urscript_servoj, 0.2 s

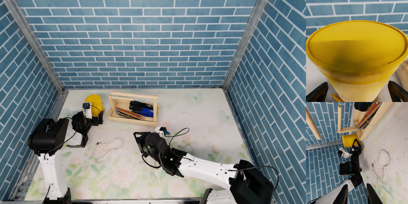R joints 54 76 40 13 13 97, 267 4 180, 70 60 -39, -32 -23 -92, 29. L joints 0 124 47 62 5 2, 514 287 45, 96 -9 -27, -10 -100 -1, 92. Camera -123 -66 884, 65 -1 -76, -1 -100 0
servoj([0.9471, 1.3229, 0.6918, 0.2239, 0.2213, 1.6959]) # right
rq_move(174) # right
servoj([-0.0034, 2.1713, 0.8236, 1.0856, 0.0877, 0.0348]) # left
rq_move(1) # left

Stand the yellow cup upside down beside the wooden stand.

rq_move(172) # right
servoj([0.0143, 2.0093, 0.6893, 1.0690, 0.1109, 0.0306]) # left
rq_move(0) # left
